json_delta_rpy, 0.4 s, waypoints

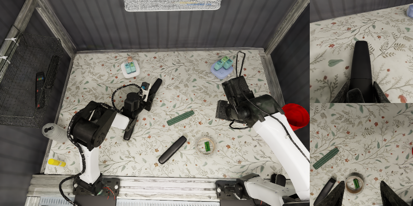R 275 -239 190, 36 -5 -93, -20 -98 -2, 55. L 453 84 19, 80 -44 -41, -48 -87 0, 35. Camera -1 -3 868, 42 7 -90, 2 -100 -6

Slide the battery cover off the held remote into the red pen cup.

{"right": {"position": {"x": -12.5, "y": 36.1, "z": 3.9}, "rotation": {"roll": 5.5, "pitch": -10.0, "yaw": 17.7}, "grip": 0.62}, "left": {"position": {"x": -31.0, "y": -8.2, "z": 58.4}, "rotation": {"roll": -1.3, "pitch": -1.4, "yaw": -15.3}, "grip": 0.00}}
